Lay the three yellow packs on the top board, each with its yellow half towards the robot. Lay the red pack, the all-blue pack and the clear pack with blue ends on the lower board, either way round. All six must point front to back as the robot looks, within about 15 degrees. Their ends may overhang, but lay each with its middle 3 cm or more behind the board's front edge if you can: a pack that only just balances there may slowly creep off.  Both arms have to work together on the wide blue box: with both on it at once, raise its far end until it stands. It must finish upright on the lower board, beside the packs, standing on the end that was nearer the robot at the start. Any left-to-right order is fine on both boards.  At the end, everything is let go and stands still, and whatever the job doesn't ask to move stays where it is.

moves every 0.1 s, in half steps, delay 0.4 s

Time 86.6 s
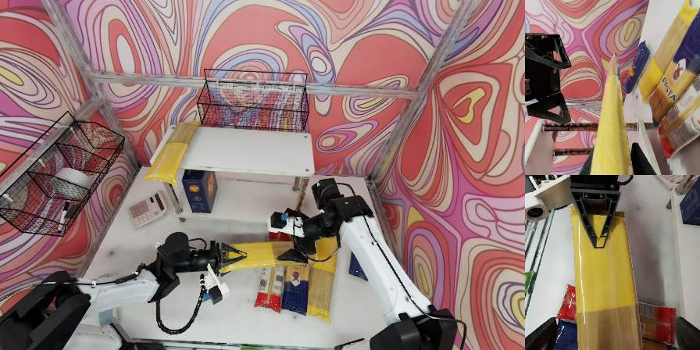C547 R519654331428569504500495600093 L496667327599511511490599488023

R580566490472538487500 L500448497522502482490
R569562491474532487500 L500448497522502482490
R562562493476528488500 L500448497522502482490
R559562491476526488500 L500448497522502482490
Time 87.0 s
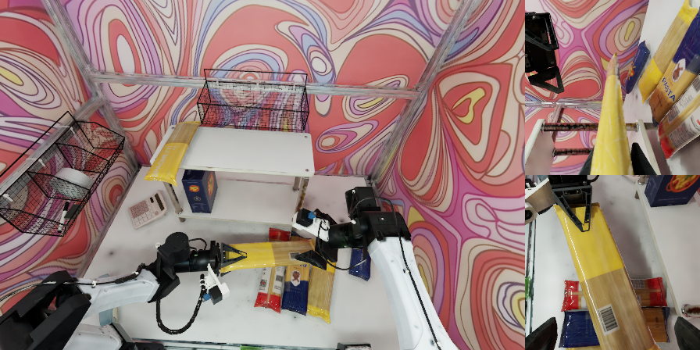C547 R533649330428566522526496596093 L496667327599511511490599487023

R553560494477522487500 L500448497522502482490
R548560495476518485500 L501448496521502484490
R542562496474516487500 L501450496519502482490
R542562493474516487500 L500454497518502484490
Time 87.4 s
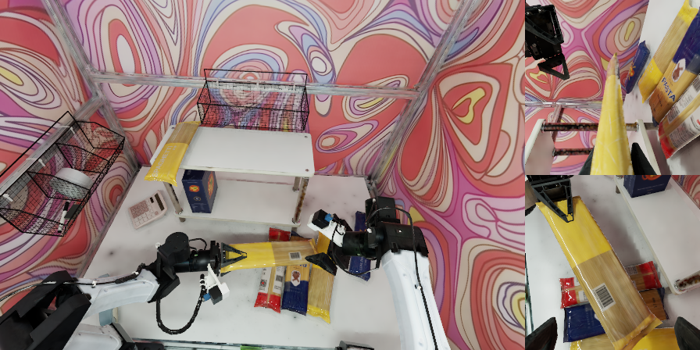C547 R541650329430564532540497592093 L496667327599511511490599487023

R543562491474516487500 L500454497517502485490
R543560491474516487500 L500458497516502487490
R538562492474514487500 L501460496516502487490
R532564490473510486500 L500460497516502487490
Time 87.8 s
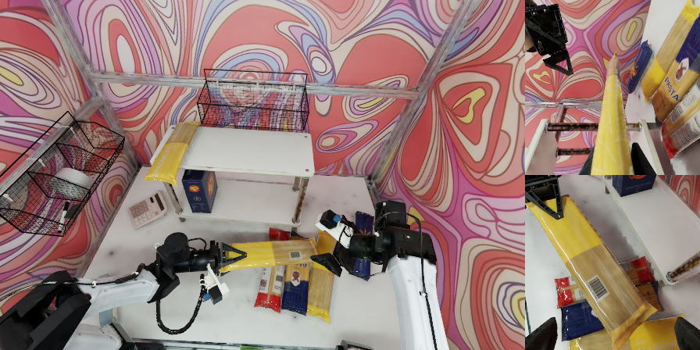C547 R545649329432563537546497589093 L496666327599509511492599489023

R528564491473508486500 L500460497516502487490
R528562491473508486500 L500460497516502487490
R526562493473508486500 L501460496516502487490
R526562493473508486500 L501460496516502487490
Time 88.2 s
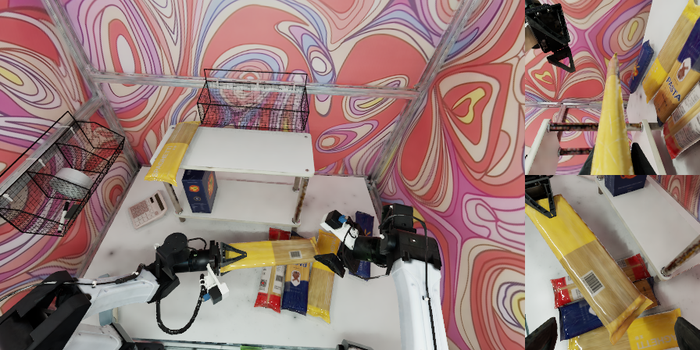C547 R547649329433562541550497587093 L496666327599509511492599490023

R526562493473508486500 L500460497516502487490
R526562493473508486500 L500464497514502489490
R526562493473508486500 L500466497513502490490
R526558493476508485500 L500466497512502489490
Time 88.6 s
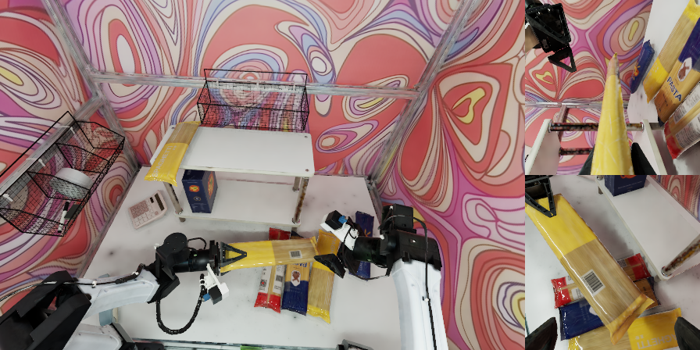C547 R547649329433562541550497587093 L496665327599508511493599490023

R525548495479508485500 L500468497512502489490
R522534495486506486500 L500468497512502489490
R519526495489504486500 L501468496513502490490
R519524495490504487500 L501470496512502492490
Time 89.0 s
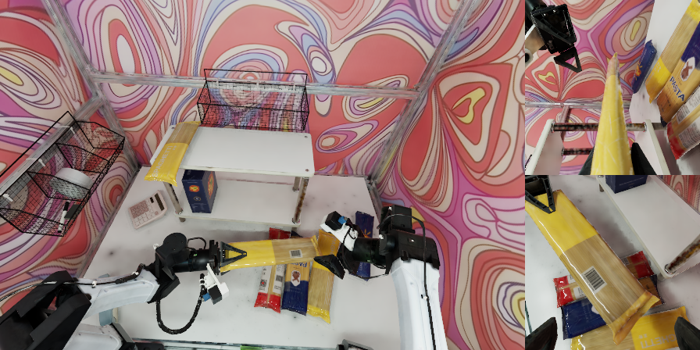C547 R547652328433563539550501586093 L496665327599508511493599491023

R518524497491504485500 L500470497512502492490
R518522497491504485500 L500470497512502492490
R518522497491504485500 L500470497512502492490
R518522497493504487500 L500470497512502492490
